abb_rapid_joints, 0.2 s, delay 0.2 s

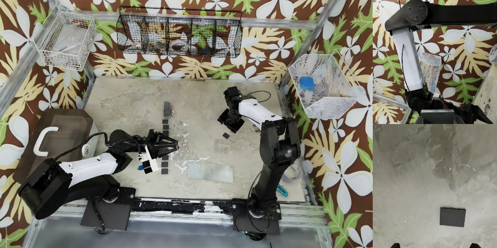R joints 18 107 77 -50 1 53, 361 -182 70, 15 4 -99, -56 -82 -12, 54. L joints -35 60 13 65 53 61, 140 43 273, 1 -99 17, -27 -16 -95, 22. Camera -169 -16 926, 52 3 -85, 9 -100 2
T_ROB_R: MoveAbsJ [18.3,107.5,77.1,-49.6,0.8,53.3], vmax, fine, tool0;
T_ROB_R: g_MoveTo 54.3;
T_ROB_L: MoveAbsJ [-35.2,59.8,12.6,64.7,52.9,61.0], vmax, fine, tool0;
T_ROB_L: g_MoveTo 21.9;

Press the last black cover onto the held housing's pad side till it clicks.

T_ROB_R: MoveAbsJ [17.8,110.1,77.0,-49.5,0.5,52.9], vmax, fine, tool0;
T_ROB_R: g_MoveTo 45.8;
T_ROB_L: g_MoveTo 8.2;
